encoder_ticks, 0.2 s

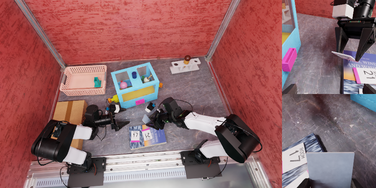R joints 37 79 29 2 -34 -9, 201 -47 65, 13 76 -63, 87 -39 -29, 47. L joints -16 88 13 53 60 12, 226 85 106, 20 -96 -19, -97 -22 10, 78. Camera -119 4 887, 53 -1 -85, -6 -100 -2
2464,2951,2375,2076,1664,1950,47,1865,3045,2201,2653,2729,2181,78

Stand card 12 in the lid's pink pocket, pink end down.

2411,3162,2357,2533,1417,1905,42,1869,3155,2249,2828,2841,2155,79
